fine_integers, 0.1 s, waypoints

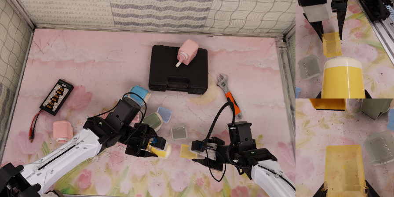R 199 -147 60, 9 68 -72, 99 -15 -1, 46. L 201 0 129, -17 -75 -64, -97 26 -4, 47. Camera 77 22 911, 35 1 -94, 5 -100 0
19867,-14723,5954,-19205,-16524,-7583,4646,20122,-41,12940,14266,-18954,7195,4667

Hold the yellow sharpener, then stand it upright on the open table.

17796,-13700,10403,-20643,-15132,-8295,60,21098,1046,16946,11468,-19558,5905,60
